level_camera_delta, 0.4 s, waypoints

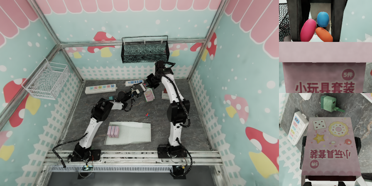R 36 679 591, -58 76 28, 53 62 -58, 27. L 9 740 620, 85 -36 38, 52 62 -59, 65. Camera 922, -2 80 60, 100 2 0

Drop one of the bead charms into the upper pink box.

R499505500498500500497 L500500500500500500496
